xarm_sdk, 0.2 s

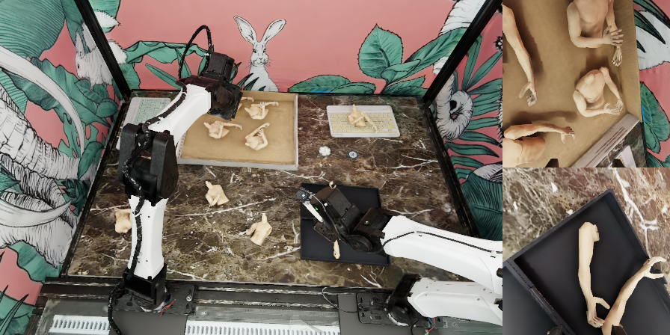R 228 -134 75, 60 8 -79, 68 -57 46, 29. L 544 137 147, 57 -22 -79, 74 -29 61, 33. Camera -119 46 831, 54 3 -84, 5 -100 -1
right.set_servo_cartesian([228.5, -133.9, 75.3, 150.1, -23.5, 63.1])
right.set_gripper_position(272)
left.set_servo_cartesian([543.6, 136.7, 147.4, 142.3, -0.4, 68.9])
left.set_gripper_position(310)

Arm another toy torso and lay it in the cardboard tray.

right.set_servo_cartesian([228.4, -134.0, 75.2, 150.1, -23.5, 63.1])
right.set_gripper_position(270)
left.set_servo_cartesian([502.0, 162.5, 158.1, 147.3, -6.4, 62.3])
left.set_gripper_position(302)
